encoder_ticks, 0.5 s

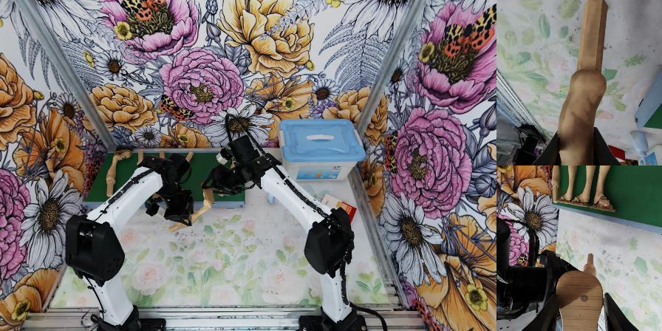R joints 34 116 110 -45 -38 41, 366 70 238, 8 79 -61, 17 -61 -77, 43. L joints -19 108 96 -82 18 -106, 297 144 150, -16 -27 -95, 99 -8 -15, 29. Camera -104 -49 901, 65 -1 -76, -1 -100 0
2431,3362,3302,1531,1618,2510,43,1830,3275,3142,1114,2251,839,29

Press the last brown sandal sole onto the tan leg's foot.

2430,3359,3293,1511,1619,2506,40,1834,3280,3151,1113,2244,834,0
